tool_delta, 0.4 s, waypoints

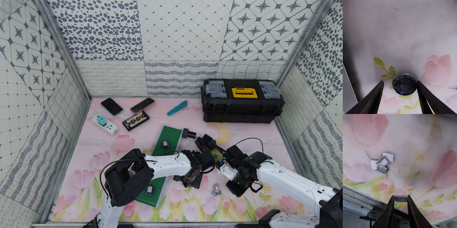R 270 826 270, 1 100 0, 76 0 65, 23. L 75 869 326, 1 99 17, 94 4 -33, 63. Camera 887, 0 77 64, 100 0 0

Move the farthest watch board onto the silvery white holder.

R511493499500500495494 L492484454497501499501
